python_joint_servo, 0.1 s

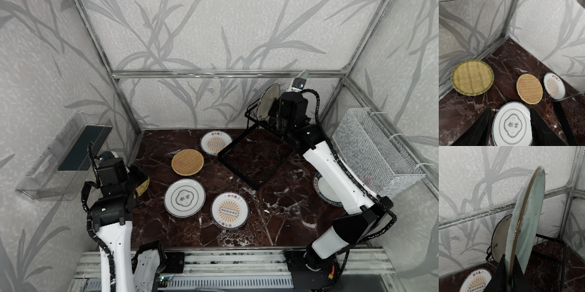R joints 28 94 105 -23 39 18, 461 -180 450, 97 -20 -15, -22 -96 -19, 7. L joints 15 46 63 -51 1 -28, 247 368 300, 80 20 -56, 47 -79 39, 47. Camera -120 65 883, 64 0 -77, -1 -100 0
right.servo_j([0.487, 1.639, 1.837, -0.405, 0.680, 0.322])
right.gripper.move(0.007)
left.servo_j([0.265, 0.804, 1.100, -0.891, 0.016, -0.484])
left.gripper.move(0.047)

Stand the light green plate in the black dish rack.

right.servo_j([0.453, 1.646, 1.798, -0.349, 0.671, 0.308])
right.gripper.move(0.000)
